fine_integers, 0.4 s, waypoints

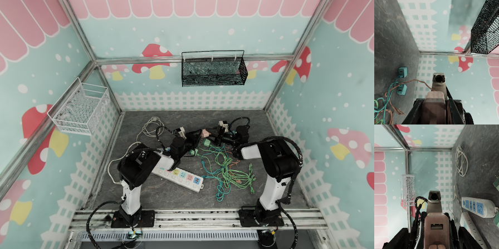R 395 -72 174, 39 92 -4, -2 -4 -100, 59. L 397 -29 170, 73 -68 -4, 5 0 100, 26. Camera -125 43 879, 64 0 -77, -1 -100 -1
39492,-7246,17381,-15894,3177,-3063,5946,39693,-2873,16980,14947,6792,6128,2569

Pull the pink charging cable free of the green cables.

39761,-6725,17140,-15953,3156,-3025,6010,39838,-2693,16965,14933,6846,6179,0
